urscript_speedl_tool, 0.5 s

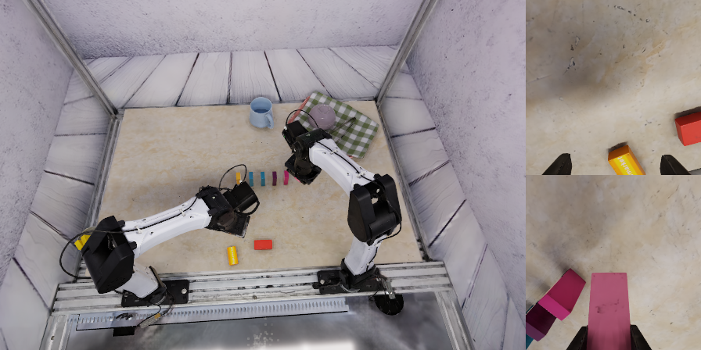R 128 855 455, 1 99 11, 75 7 -66, 27. L -95 874 288, 6 99 13, 96 -2 -28, 60. Camera 955, 0 88 48, 100 0 0

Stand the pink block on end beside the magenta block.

speedl(in_tool([0.055, -0.042, 0.011, 0.17, -0.66, 0.81]), a=5) # right
rq_move(206) # right
speedl(in_tool([-0.073, 0.018, 0.029, -0.05, -0.48, -0.52]), a=5) # left
rq_move(83) # left
